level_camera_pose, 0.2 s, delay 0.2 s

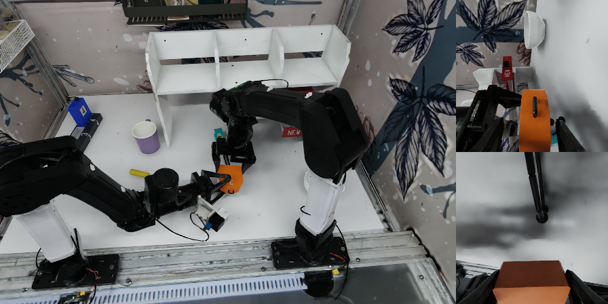R 1 607 456, -17 97 -17, 98 18 4, 70. L -15 601 398, 86 22 46, -18 98 -13, 54. Camera 712, 0 76 65, 100 1 0
R500652364483597483598518504070 L496650350586522546482598487054

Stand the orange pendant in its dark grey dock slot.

R500652364483597483598518504029 L497652351586522546482597487014
